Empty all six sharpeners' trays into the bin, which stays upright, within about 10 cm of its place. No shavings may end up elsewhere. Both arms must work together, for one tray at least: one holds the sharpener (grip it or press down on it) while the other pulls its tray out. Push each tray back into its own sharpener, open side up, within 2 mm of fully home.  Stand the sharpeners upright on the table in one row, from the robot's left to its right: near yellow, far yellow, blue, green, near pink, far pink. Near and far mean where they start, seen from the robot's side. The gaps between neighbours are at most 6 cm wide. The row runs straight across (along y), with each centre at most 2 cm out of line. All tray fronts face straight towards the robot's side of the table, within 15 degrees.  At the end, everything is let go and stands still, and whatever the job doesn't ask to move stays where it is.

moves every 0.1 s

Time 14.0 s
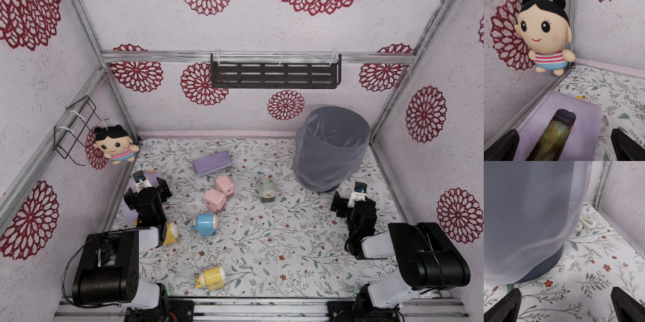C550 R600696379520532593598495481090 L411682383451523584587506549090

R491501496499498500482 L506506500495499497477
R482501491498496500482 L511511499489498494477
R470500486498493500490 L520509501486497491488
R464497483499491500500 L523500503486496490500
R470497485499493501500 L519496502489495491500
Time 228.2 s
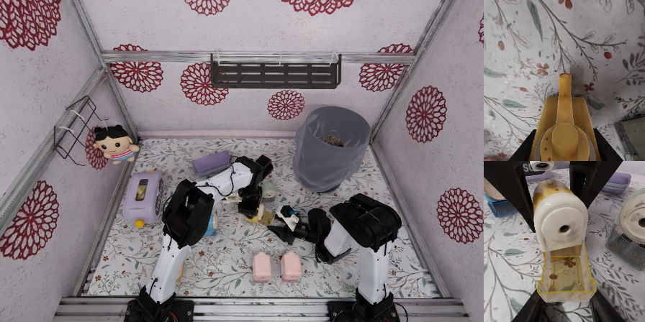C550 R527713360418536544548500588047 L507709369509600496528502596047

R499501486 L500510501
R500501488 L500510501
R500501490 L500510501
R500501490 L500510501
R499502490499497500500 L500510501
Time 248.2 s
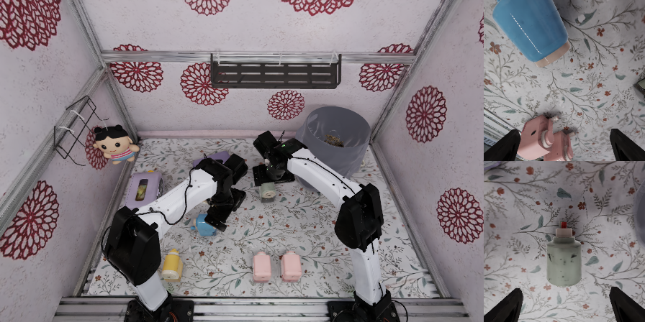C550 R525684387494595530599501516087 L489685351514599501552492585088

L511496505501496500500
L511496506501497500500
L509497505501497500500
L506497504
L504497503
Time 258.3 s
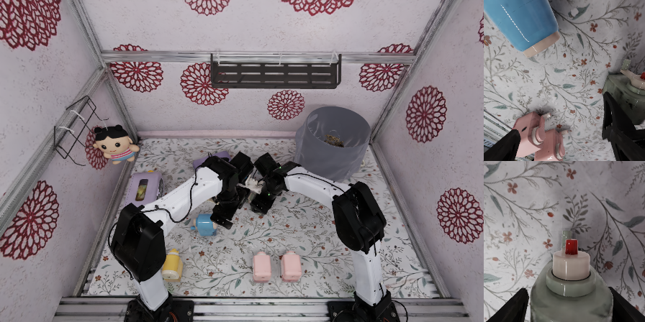C550 R515705376472595511545503589076 L492685353514599502549491587088

R513472494
R513464495
R512459496502500502500
R514461497504500506500
R516464496505499509500
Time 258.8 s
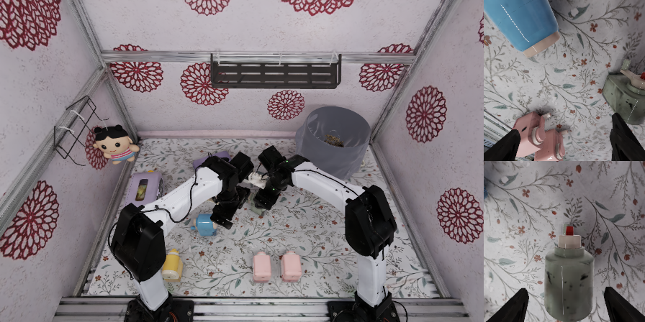C550 R518693375469594514545502589076 L492685353514599502549491587088

R518472493507499514500
R518479493509498518500
R517493493511498521500
R513500496514498524500
R509507498515498526500
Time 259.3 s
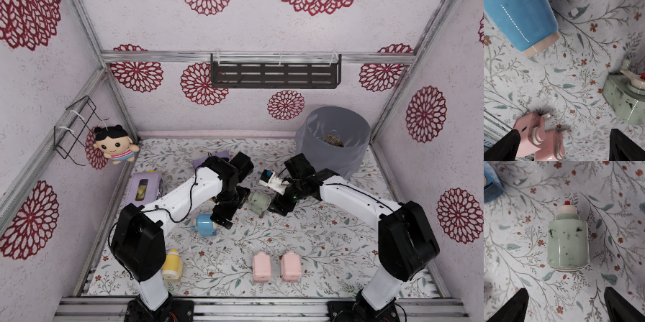C550 R529692369453585522547503588076 L492685353514599502549491587088

R506509500517497527500
R503508504519497528500
R501506506520497529500
R499501508522497530500
R498497509523497531500
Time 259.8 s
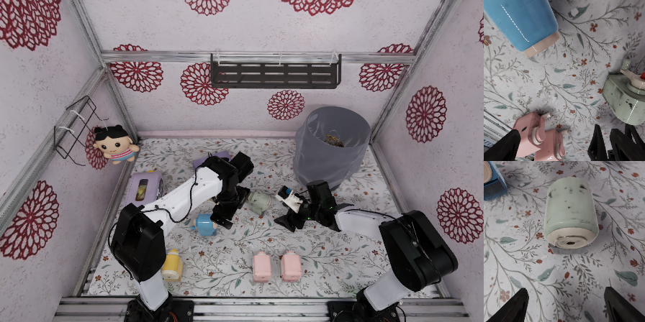C550 R535704365431565533546504589076 L492685353514599502549491587088

R497495509522497529500
R497495508520497526500
R498495505516498520500 L506500507
R500497502511498515500 L512501514
R501494501508499510500 L520503524499500501500
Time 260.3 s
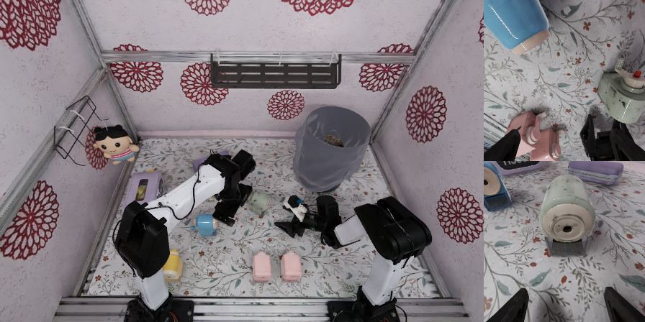C550 R535710366419543540545503589076 L495684356514599503549491587088

R501492501506499507500 L524505528
R500492500504499505500 L520505523
R501496499502499503500 L519505522497500502500
R502500498 L518504522497499502500
R503502497 L520503525497499502500
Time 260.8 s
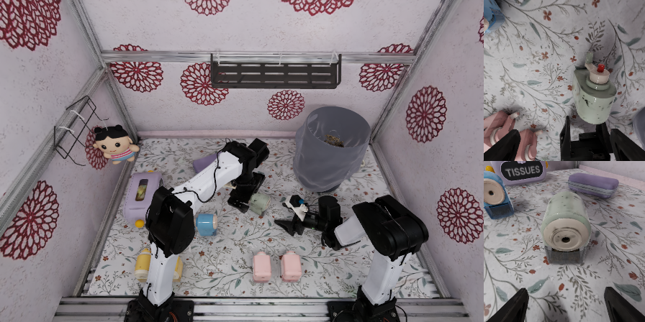C550 R535708367417538541545500590076 L506686369515599503550490586088

R502502497 L513505515497499502500
R502502498 L509505509496499503500
R500501499 L506504506496499503500
L508503509497499502500
L506505507497499502500
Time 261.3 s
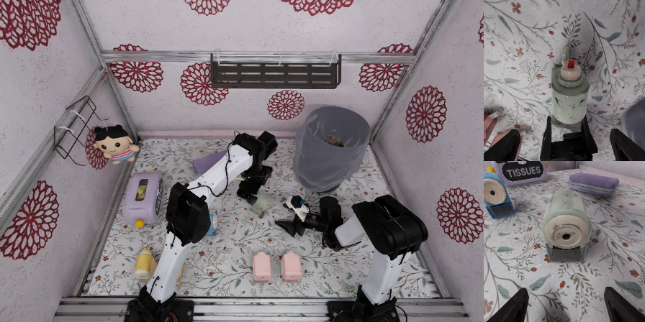C550 R535708366417537541544501590076 L512686376515599503550490586088

L503506503497499502500
L502505502497499502500
L502504502498499502500
L503504503
L503505502
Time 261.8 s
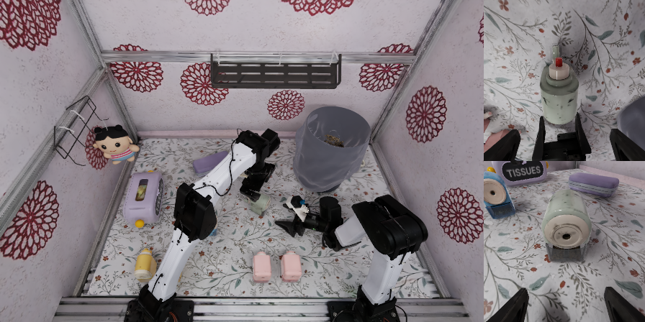C550 R535708366417537541544501590076 L515686379515599503550490586088

L503505502498499501500
L500506501
L498506498498499502500
L498505498
L498505498
L498505498
L498505498
L498504498
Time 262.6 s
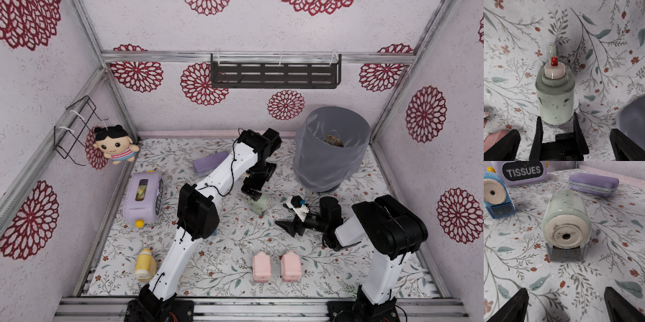C550 R535708366417537541544501590076 L515686380515599503550490586088

L498504499
L499504499
L499502500
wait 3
L499509500499500501500
L499520500497501502500
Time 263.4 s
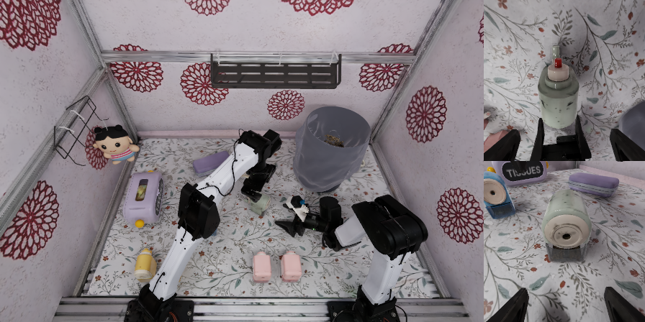C550 R535708366417537541544501590076 L515689379513599501549493587088

L499533500496501504500
L501540501496501504500
R494503504500502500500 L501541502496501503500
R488506507501503500500 L502538503498501502500
R483508511501503501500 L502528503499501501500
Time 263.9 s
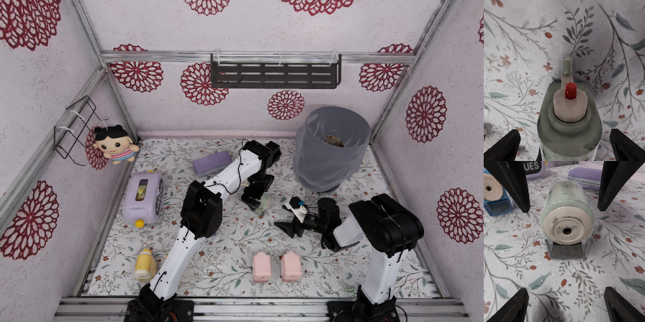C550 R534711365418540540545503589076 L514703378507600493550502587088

R480503513502502501500 L502520503
R481497517504503502500 L502515503
R487493515505503502500 L501511502
R489494512504502502500 L501506502
R490493511504501501500 L502501503
